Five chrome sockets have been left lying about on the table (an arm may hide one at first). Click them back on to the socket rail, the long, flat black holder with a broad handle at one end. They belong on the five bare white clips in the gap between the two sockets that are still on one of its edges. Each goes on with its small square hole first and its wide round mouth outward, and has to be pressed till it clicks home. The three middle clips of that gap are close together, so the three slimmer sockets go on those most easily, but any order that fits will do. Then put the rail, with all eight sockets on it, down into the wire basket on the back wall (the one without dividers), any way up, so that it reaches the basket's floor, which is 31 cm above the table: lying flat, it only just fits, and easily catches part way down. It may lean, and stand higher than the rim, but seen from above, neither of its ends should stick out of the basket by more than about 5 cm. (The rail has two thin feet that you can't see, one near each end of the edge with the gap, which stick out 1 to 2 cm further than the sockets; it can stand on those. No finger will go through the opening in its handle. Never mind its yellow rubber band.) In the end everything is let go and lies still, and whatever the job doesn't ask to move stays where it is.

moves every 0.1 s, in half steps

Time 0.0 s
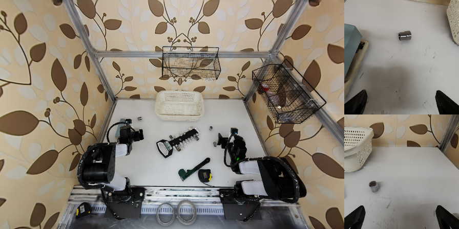C551 R588698362507529595600497494093 L436707375500562579599491507092

L502500513496516505460
L501498528495530509460
L505496542494544513471
L503494547493550515491
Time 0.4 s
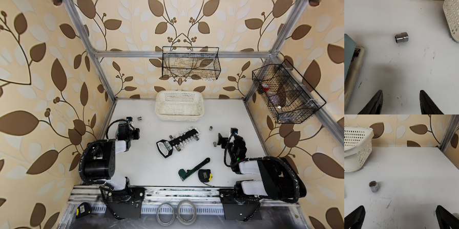C551 R588698362507529595600497494093 L435707380507564577600494496046

L511496544490556516495
L515500537489560515500
L514504532489560515500
L515506530489560515500
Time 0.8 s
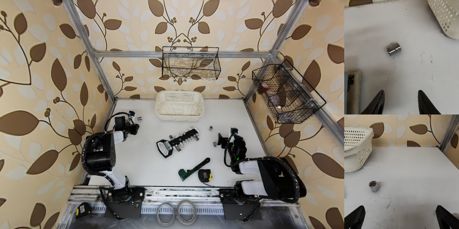C551 R588698362507529595600497494093 L435706387518567572597501475044

L514508528487560515500
L514508526487560515500
L513506523487560515500
L512508521485560514500
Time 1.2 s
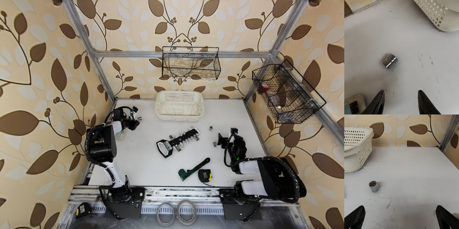C551 R588698362507529595600497494093 L436705396531573561584509447044

L513510519484560511500
L511512516484558511500
L511512512482558511500
L511514510482558511500
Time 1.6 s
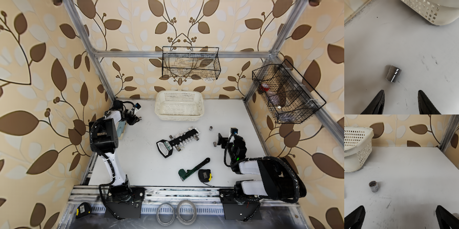C551 R588698362507529595600497494093 L436705404538579548566513426044

L511512506482554509500
L511512498481548506500
L514514490482542504500
L515512482483530501500
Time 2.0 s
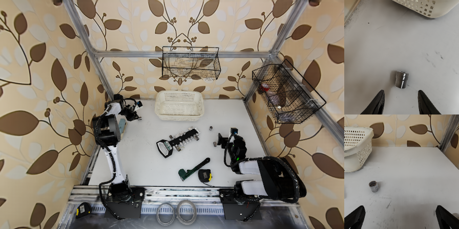C551 R588698362507529595600497494093 L436705409541583538550514415044

L515512482484528499500
L514512484484526499500
L512508496487526500500
L513510494487526500500
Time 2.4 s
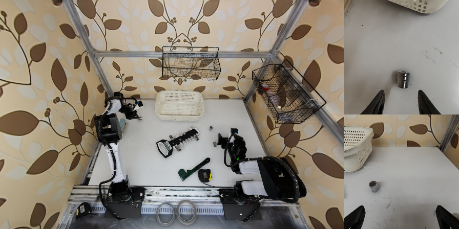C551 R588698362507529595600497494093 L435705410542586530539513409044

L514510490485524499500
L513512485486518497500
L513512479487512496500
L513514475489506496500
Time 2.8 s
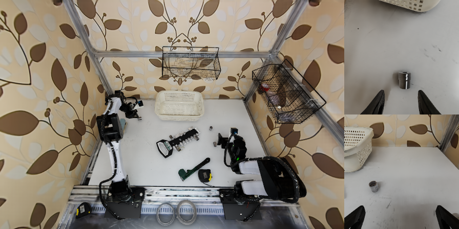C551 R588698362507529595600497494093 L436705411543587525532511406044

L513510481491504495500
L511510485491504495500
L511510485491504495500
L510508489493502496500
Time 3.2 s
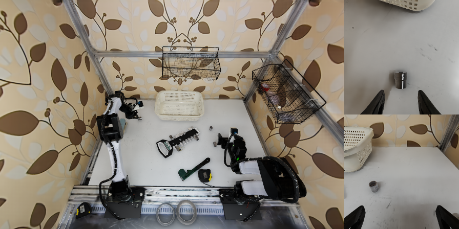C551 R588698362507529595600497494093 L436706409544587522531509405044

L508506494495502496500
L507500498
L504498501
L501496503
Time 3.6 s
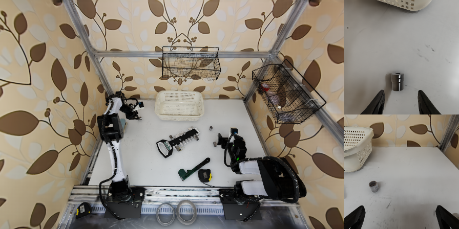C551 R588698362507529595600497494093 L437707409545587521530507405044

L501496503
hold
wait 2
L499518508500498500500
L499534516500496500500
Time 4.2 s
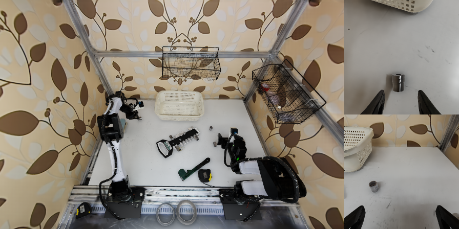C551 R588698362507529595600497494093 L437707409545587520530507405044

L499534515
L499534516
L499528516504494501500
L499526515506494502500
